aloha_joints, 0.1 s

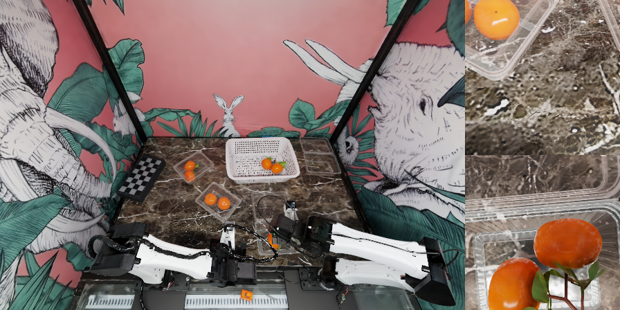R joints 66 61 44 -60 21 65, 135 -148 120, 41 5 -91, -3 -100 -7, 80. L joints -92 82 45 -44 -49 -82, 112 57 107, 74 -14 -66, -14 -99 5, 79. Camera -122 61 882, 64 -1 -77, 0 -100 1
[-1.599, 1.424, 0.784, -0.774, -0.854, -1.426, 0.84, 1.151, 1.065, 0.769, -1.040, 0.372, 1.138, 0.84]

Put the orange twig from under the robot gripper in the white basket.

[-1.618, 1.471, 0.829, -0.933, -0.849, -1.647, 0.85, 1.191, 1.099, 0.736, -0.965, 0.441, 1.103, 0.85]
